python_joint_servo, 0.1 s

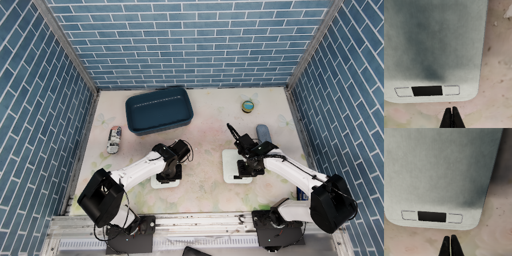R joints 30 77 47 -58 -1 29, 185 -198 68, 3 3 -100, 1 -100 -3, 0. L joints -43 88 55 -57 0 -44, 180 137 60, 0 1 -100, 0 -100 -1, 0. Camera -112 43 980, 51 -1 -86, -4 -100 -1
right.servo_j([0.528, 1.342, 0.826, -1.010, -0.009, 0.513])
right.gripper.move(0.000)
left.servo_j([-0.756, 1.540, 0.960, -0.996, 0.004, -0.767])
left.gripper.move(0.000)

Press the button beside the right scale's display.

right.servo_j([0.526, 1.363, 0.811, -1.021, 0.002, 0.521])
